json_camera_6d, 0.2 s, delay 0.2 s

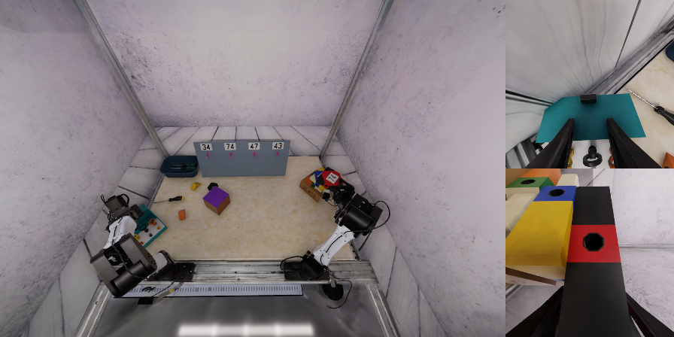R 478 88 921, -4 -74 67, 1 -67 -74, 63. L -606 233 822, -54 16 83, 64 -57 52, 42. Camera 893, 0 -66 -75
{"right": {"position": [0.478, 0.088, 0.921], "rotation": [-0.999, 0.023, -0.036, 0.011, -0.673, -0.740], "gripper": 0.063}, "left": {"position": [-0.606, 0.233, 0.822], "rotation": [-0.556, -0.806, -0.204, 0.635, -0.570, 0.522], "gripper": 0.042}}

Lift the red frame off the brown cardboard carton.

{"right": {"position": [0.478, 0.087, 0.921], "rotation": [-0.999, 0.030, -0.041, 0.011, -0.666, -0.746], "gripper": 0.021}, "left": {"position": [-0.606, 0.233, 0.822], "rotation": [-0.556, -0.806, -0.204, 0.635, -0.570, 0.522], "gripper": 0.042}}
